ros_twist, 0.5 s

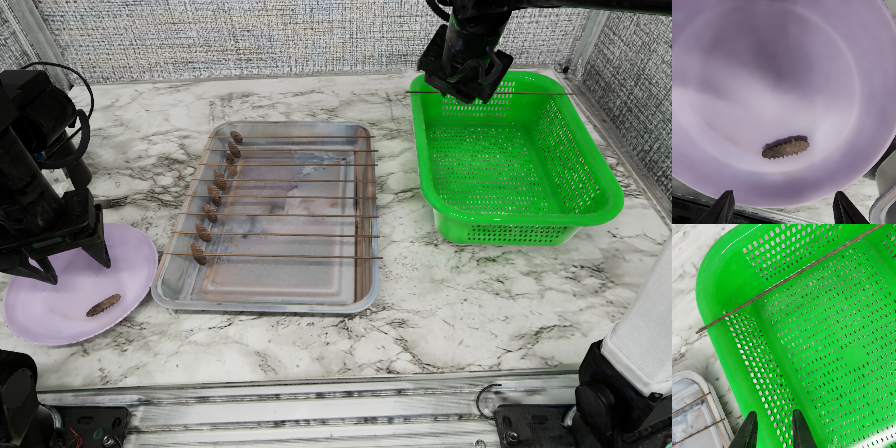R 428 -204 164, 54 -11 -83, -50 -84 -22, 19. L 180 294 83, -3 0 -100, 38 -93 -1, 58. Camera -124 -39 500, 66 2 -75, 0 -100 -2

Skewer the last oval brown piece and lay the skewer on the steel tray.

right_twist: {linear: {x: 0.062, y: -0.098, z: -0.022}, angular: {x: 0.07, y: -0.05, z: -0.72}}
right_gripper: {position: 0.018}
left_twist: {linear: {x: -0.007, y: -0.007, z: -0.027}, angular: {x: 0.00, y: 0.00, z: 0.37}}
left_gripper: {position: 0.057}
